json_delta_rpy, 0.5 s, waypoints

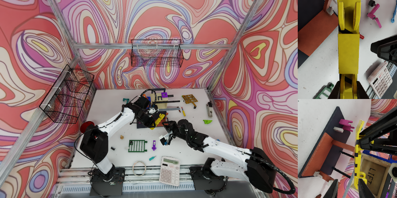R 258 -54 159, 64 60 -47, 25 42 87, 29. L 261 24 155, -2 -56 -83, -64 -63 45, 20. Camera -123 65 890, 64 -2 -77, -2 -100 1

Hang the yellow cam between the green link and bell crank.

{"right": {"position": {"x": 2.8, "y": 7.7, "z": 11.7}, "rotation": {"roll": 1.2, "pitch": -1.8, "yaw": 1.4}}, "left": {"grip": 0.00}}
